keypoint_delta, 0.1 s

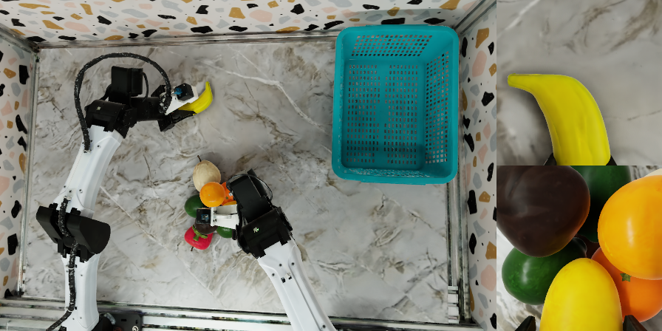R -115 781 -55, -43 90 0, 3 1 100, 60. L -253 838 218, 65 74 19, 29 0 -96, 29. Camera 854, -12 99 7, 99 12 0

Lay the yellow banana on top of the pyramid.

R504491500500500496500500505 L499492499499499506503499492
